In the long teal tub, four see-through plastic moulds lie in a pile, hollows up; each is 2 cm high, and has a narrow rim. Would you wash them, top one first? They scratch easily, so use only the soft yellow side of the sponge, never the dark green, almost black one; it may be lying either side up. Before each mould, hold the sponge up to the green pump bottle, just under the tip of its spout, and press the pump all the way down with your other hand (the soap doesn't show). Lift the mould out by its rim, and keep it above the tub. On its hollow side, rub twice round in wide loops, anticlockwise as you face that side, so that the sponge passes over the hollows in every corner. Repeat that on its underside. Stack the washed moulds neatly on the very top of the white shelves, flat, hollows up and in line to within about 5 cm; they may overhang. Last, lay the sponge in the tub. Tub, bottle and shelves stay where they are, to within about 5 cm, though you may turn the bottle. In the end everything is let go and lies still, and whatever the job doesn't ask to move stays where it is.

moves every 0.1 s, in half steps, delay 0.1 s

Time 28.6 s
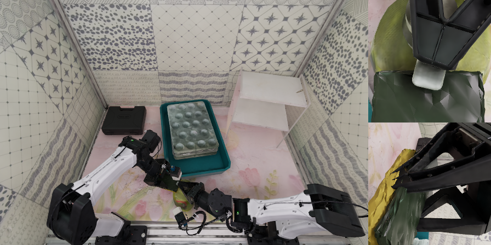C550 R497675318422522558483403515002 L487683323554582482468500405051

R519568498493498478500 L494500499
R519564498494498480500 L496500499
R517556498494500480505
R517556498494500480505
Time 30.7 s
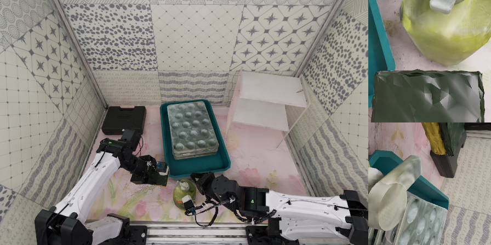C550 R510670327436543564468410528002 L475675325557582500487509401051

R516448580496532518527 L509452498508444492500
R515448575497530520514 L510456500507442487500
R512448571499528520500 L509454504508440485500
R510450570501526521500 L508452510510438484500
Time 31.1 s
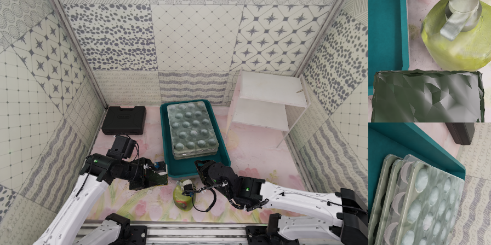C550 R515673339449549571470413539028 L476666320559579519511515402051

R508452570502526519500 L508448516512436482500
R505458573502528517500 L504446528515434481500
R501460574503530515500 L501442537517432479500
R496470577503532513500 L499438549520430476500
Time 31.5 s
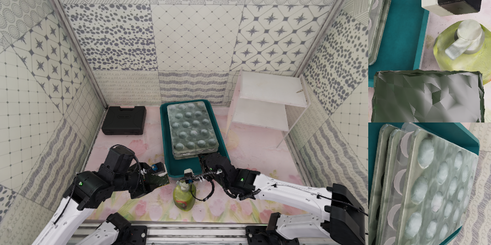C550 R519676349460554574474416547028 L477659317558573537534520408051

R496476579504536511500 L499432555522430474500
R493488574506538510500 L498424559526428469500
R491496572508538508500 L498416559527428465500
R490500559510534509500 L500410560530432462500
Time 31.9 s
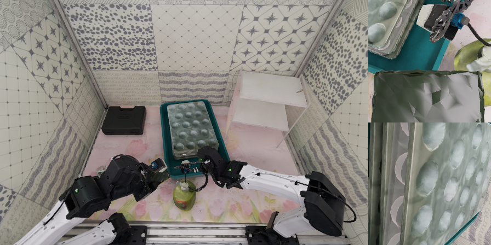C550 R520683358475560576477420555028 L477655318551568553555522419051

R490500553514530511500 L501408556528434459500
R488492540517522514500 L502418552526442461500
R483486535520516519500 L504426546523448462500
R482480533520512521500 L501438539518458469500
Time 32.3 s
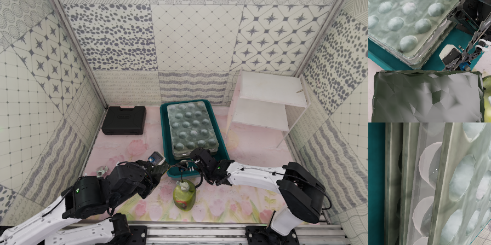C550 R521694362487563577478423560028 L477649322543558569573522435051

R483484527520510521500 L503446531515470473500
R484484525518508521500 L502450525514478477500
R482478524518508521500 L506456520513484480500
R481472526518508521500 L508458518512488482500
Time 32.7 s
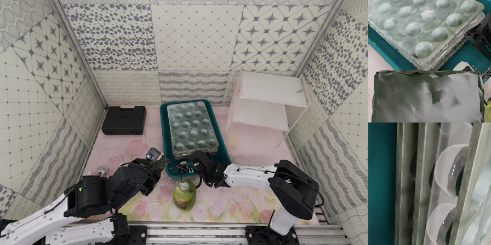C550 R521699363488562577480422559028 L477647324538555574580520444051

R479462526518508521500 L508458516510490482500
R482464524518506519500 L509464514510492484500
R482466523516506518500 L508474510507494487500
R484472523517506516500 L507486506504498493500
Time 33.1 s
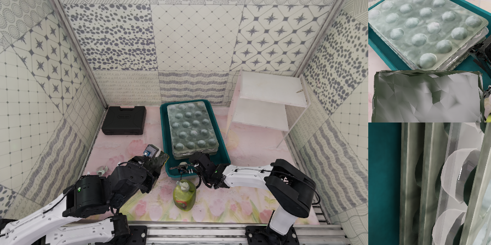C550 R520701363488561578481421559028 L477642326538549578584517448051

R484474523517506516500 L504494501
R484470523517506516500 L502500499
R484462523517506516500
R482454524516506518500
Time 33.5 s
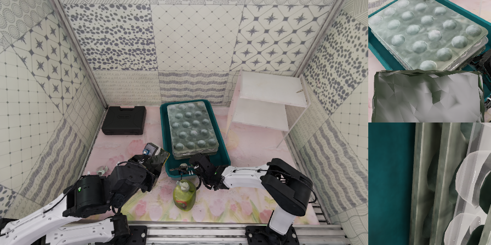C550 R521704363488561578481421559028 L478641326539547579585515449051

R482454523517506516500
R482456523517506516500
R482454523517506516500
R484456523517506516500
R485458521515506516500
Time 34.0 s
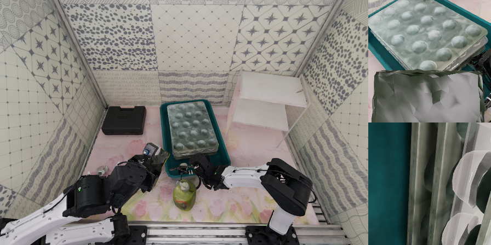C550 R520704363488560579482421558028 L478641326539547579585515449051

R486464517511504513500
R487470513507502512500
R490482506503500507500
R496492501
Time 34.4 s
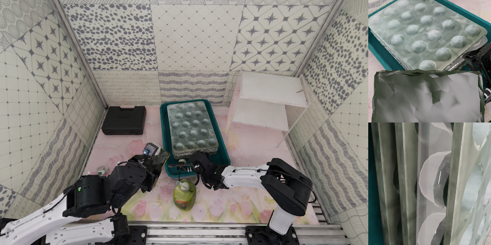C550 R519699366486554583488416553028 L478641326539547579585515449051

hold
R501502496
R501502496
R501502494
R501502496
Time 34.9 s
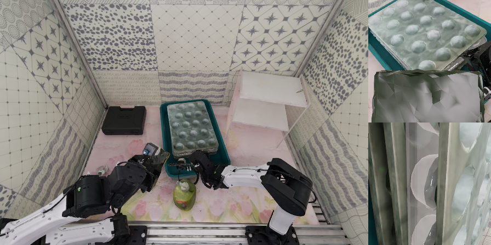C550 R518699366486554583489416553028 L478641326539547579585515449051

R501502496
hold
hold
hold
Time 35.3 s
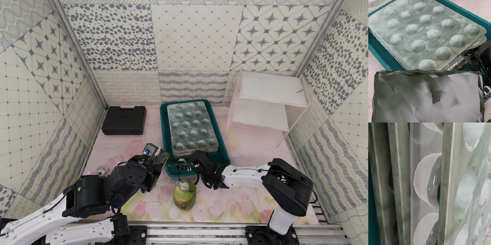C550 R519699366486555582489416554028 L478641326539547579585515449051

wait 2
R499500506
R499500514
R497500520
R494502523500502498500
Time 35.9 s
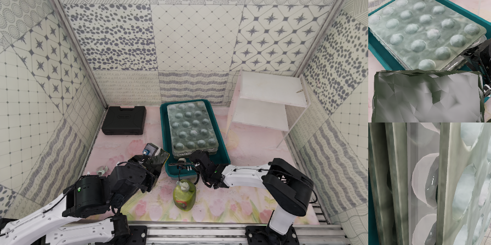C550 R519698367486555582490416554028 L478641326539547579585515449051

R493508521
R493518519499500494500
R497528512496498491500
R499534512496498491500
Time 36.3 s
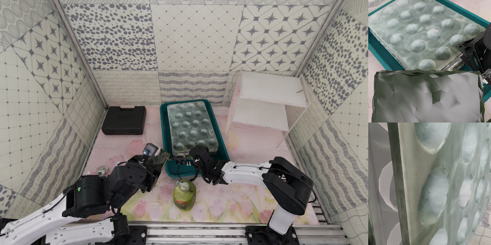C550 R518695371486553584493415552028 L478641326539547579585515449051

R497530514497498493500
R495528513497498493500
R492526515497498493500
R492522517499498496500
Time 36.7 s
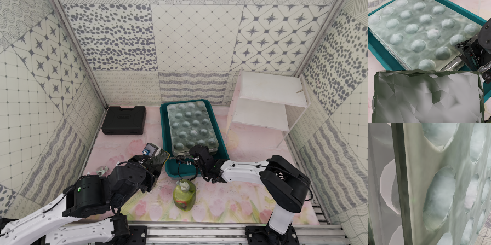C550 R518697372486554583492416553028 L478641326539547579585515449051

R492522515
R496524509499498494500
R494522507499498494500
R493520504
